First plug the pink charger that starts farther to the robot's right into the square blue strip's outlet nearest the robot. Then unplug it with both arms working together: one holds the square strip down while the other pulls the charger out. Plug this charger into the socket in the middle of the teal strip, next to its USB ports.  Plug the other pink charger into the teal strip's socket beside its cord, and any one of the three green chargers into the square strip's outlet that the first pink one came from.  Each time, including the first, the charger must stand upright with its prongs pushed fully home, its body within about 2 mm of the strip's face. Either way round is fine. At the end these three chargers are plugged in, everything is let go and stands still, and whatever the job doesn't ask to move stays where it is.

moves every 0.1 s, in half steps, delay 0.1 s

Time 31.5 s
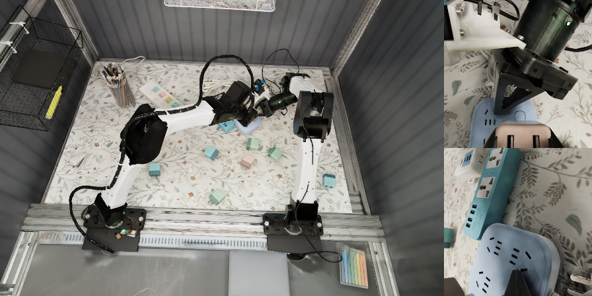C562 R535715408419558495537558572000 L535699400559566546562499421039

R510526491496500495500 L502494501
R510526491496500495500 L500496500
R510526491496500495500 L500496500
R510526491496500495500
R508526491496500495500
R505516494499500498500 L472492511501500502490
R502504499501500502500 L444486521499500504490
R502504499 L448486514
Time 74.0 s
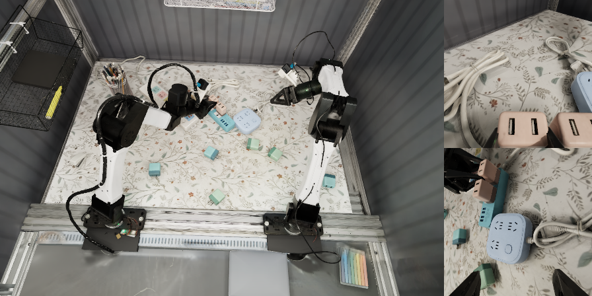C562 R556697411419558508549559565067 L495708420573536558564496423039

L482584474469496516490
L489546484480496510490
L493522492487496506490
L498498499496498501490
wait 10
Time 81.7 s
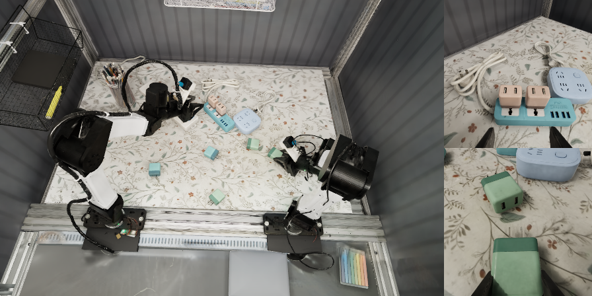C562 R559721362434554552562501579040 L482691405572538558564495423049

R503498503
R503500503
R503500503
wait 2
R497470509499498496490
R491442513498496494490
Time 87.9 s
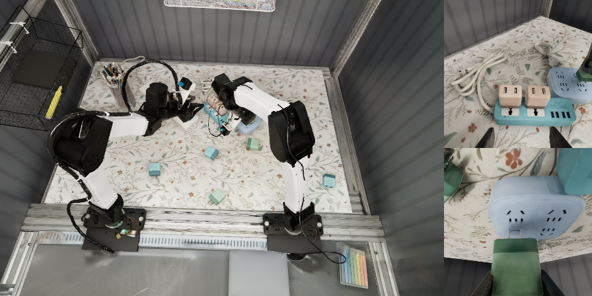C562 R532703397542584533437501577040 L482691405572538558564495423049

R497504497
R496504495
R496504495
R497502497
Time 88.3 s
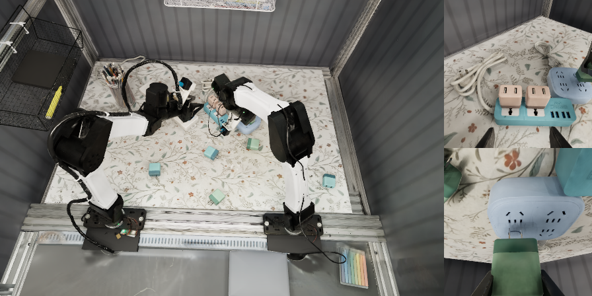C562 R532703396542584533436502577040 L482691405572538558564495423049

hold
hold
hold
R498500499
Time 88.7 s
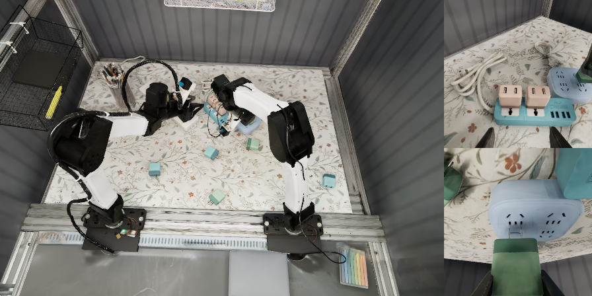C562 R532703396542584533437501577040 L482691405572538558564495423049

R496502499
R498504499
R498506499
R498510499
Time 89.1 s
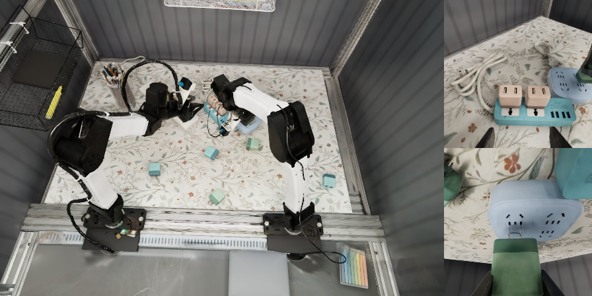C562 R532703396542584533437501578040 L482691405572538558564495423049

R498512499
R498514499
R498514499
R498516501
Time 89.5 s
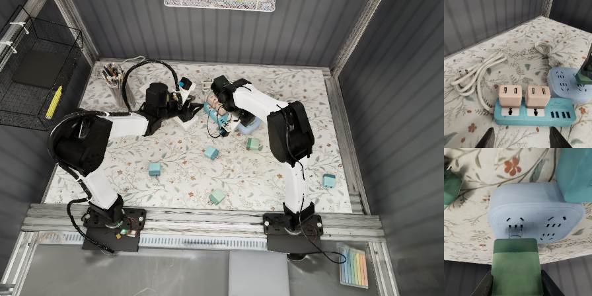C562 R532705396542584533437501578040 L482691405572538558564495423049

R498516501
R498512501
R498508501
R498506499
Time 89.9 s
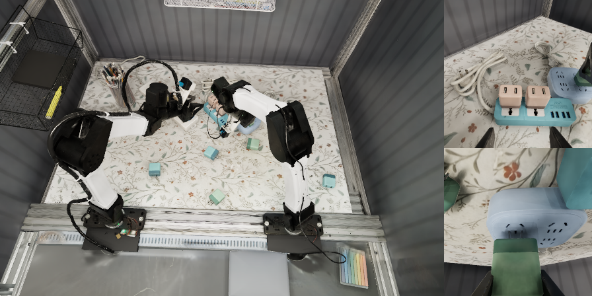C562 R532706396542584533437501578040 L482691405572538558564495423049

R498504499
R498504499
hold
hold
hold
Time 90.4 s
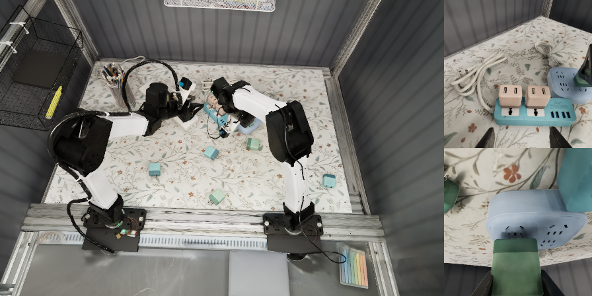C562 R532707396542585533437501578040 L482691405572538558564495423049

hold
R500510500499498502490
R502520499497496505490
R500528494493496506490
R498534488489496505490
R497538482485496507490
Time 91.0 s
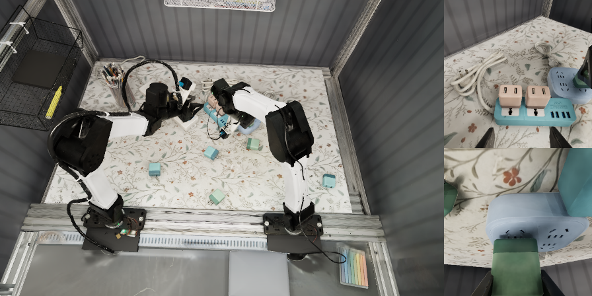C562 R532708396542584534436501577040 L482691405572538558564495423049

R498544478483496505490
R498542478483498505490
R499532482485498505490
R498540478483498505490
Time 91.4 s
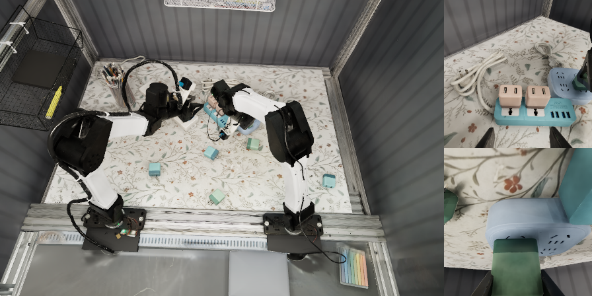C562 R531709396541585534436501577040 L482691405572538558564495423049

R498548473479498506490
R497554470476498505490
R496562466473496506490
R496562466473498506490
R498562465473498506490
R499542477483498505490
R501522489490498503490
R501508498495498504490
R501496504501498502490
R501496504
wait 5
R501498502499500502522
R502498499499500502522
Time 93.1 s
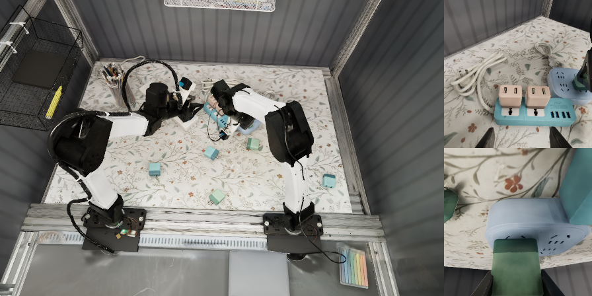C562 R531709396540585534435501576045 L482691405572538558564495424049

R502498501501502502515
R504494501
R504494501
R504494501
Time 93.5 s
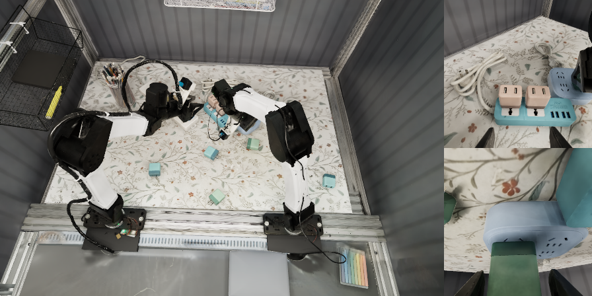C562 R531709396539586533435500576060 L482691405572538558564495424049

R499478498
R496460493
R491434484
R488408481
R498408459
R512420434
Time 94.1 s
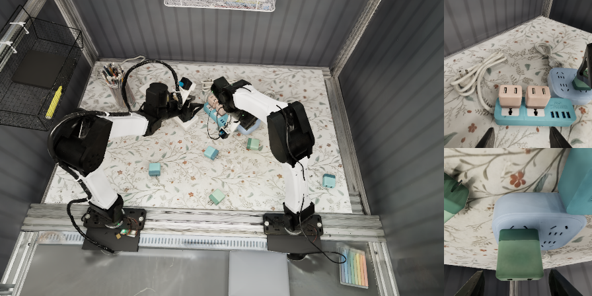C562 R530700392539586533435500576060 L482691405572538558564495424049

R525442422
R532462413
R533474415
R535478414
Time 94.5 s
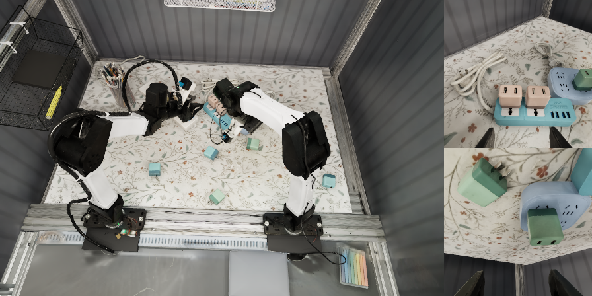C562 R535695381538586533435500576060 L482691405572538558564495424049

R533476415501502498511
R534476417503502497511
R534480417503502497506
R533484421
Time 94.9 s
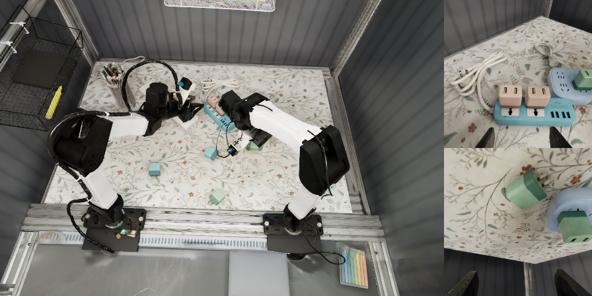C562 R539692367538586533435499576070 L482691405572538558564495424049

R530486433
R527488444
R524490453
R516494470500502494500
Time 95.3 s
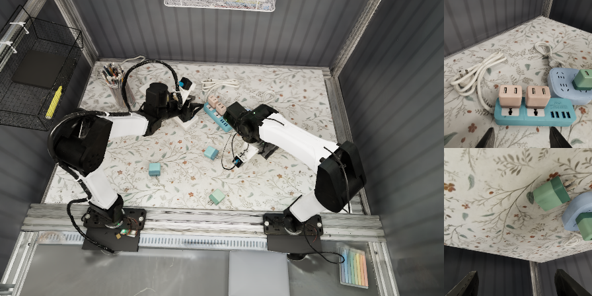C562 R543690357537586534435498576070 L482691405572538558564495424049

R515494475500502494500
R514496477500502494500
R515496475
R515492475
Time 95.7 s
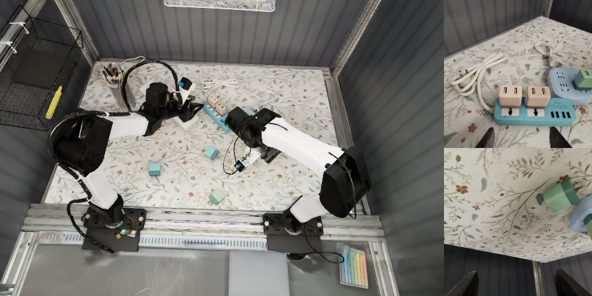C562 R544690354538586533435499576070 L482691405572538558564495424049

R514492477
R514494477
R514494477
R511496482
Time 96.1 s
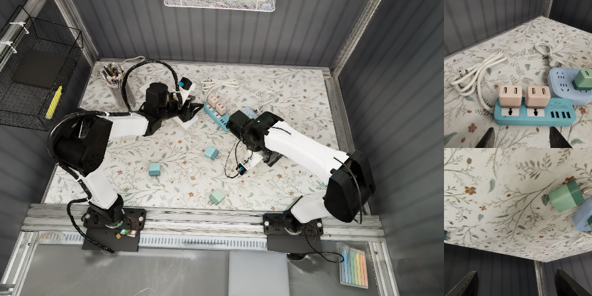C562 R545690352538586534435498576070 L482691405572538558564495424049

R509496489
R508496493
R509496495
R509496495
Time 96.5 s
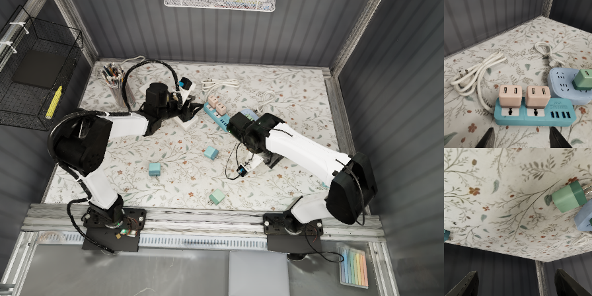C562 R546690351538586534436498576070 L482691405572538558564495424049

R509496495
R507496496
R505498496
hold
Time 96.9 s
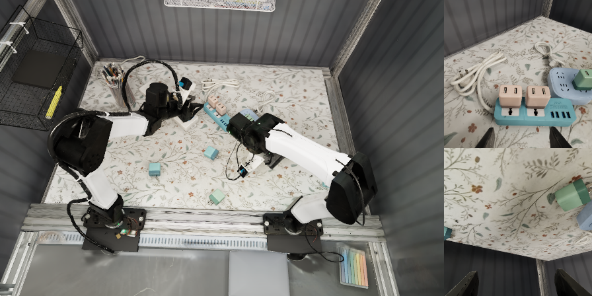C562 R547690350540585534436500577070 L482691405572538558564495424049

hold
hold
hold
hold
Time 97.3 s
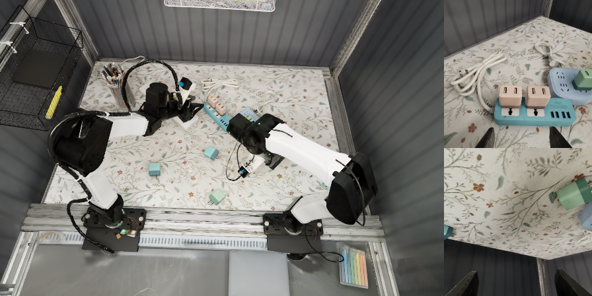C562 R547689350540585534436500577070 L482691405572538558564495424049

hold
hold
hold
hold
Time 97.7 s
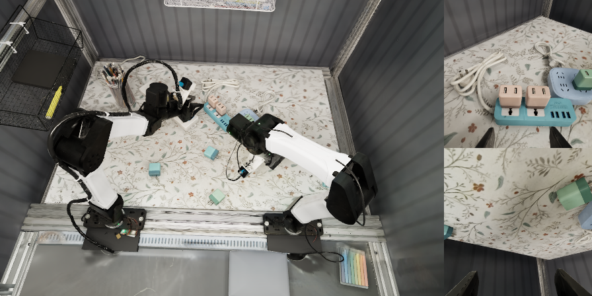C562 R547689350540585534436500577070 L482691405572538558564495424049

hold
hold
hold
hold
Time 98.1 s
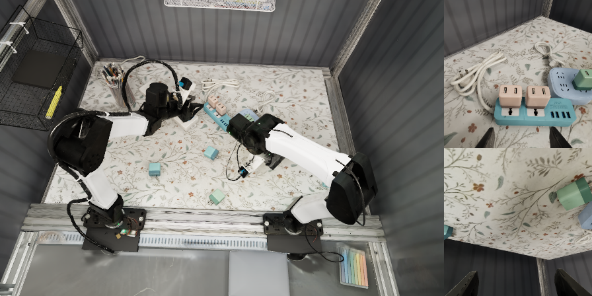C562 R547689350540585534436500577070 L482691405572538558564495424049

hold
hold
hold
hold
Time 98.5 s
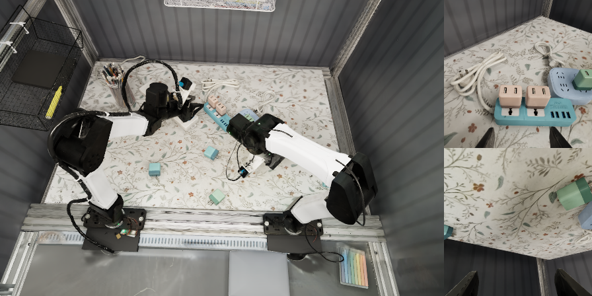C562 R547689350540585534436500577070 L482691405572538558564495424049

done
